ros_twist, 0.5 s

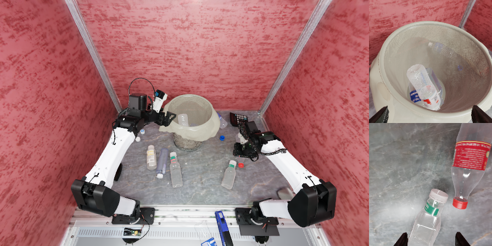R 270 -238 158, 25 7 -97, -6 -99 -9, 43. L 391 140 349, 64 -61 -47, -63 -77 14, 83. Camera -117 63 882, 64 -1 -77, 0 -100 1

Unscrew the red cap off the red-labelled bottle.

right_twist: {linear: {x: -0.028, y: -0.045, z: -0.065}, angular: {x: -0.07, y: 0.10, z: -0.14}}
right_gripper: {position: 0.042}
left_twist: {linear: {x: -0.001, y: -0.045, z: 0.028}, angular: {x: 0.12, y: -0.05, z: 0.00}}
left_gripper: {position: 0.090}
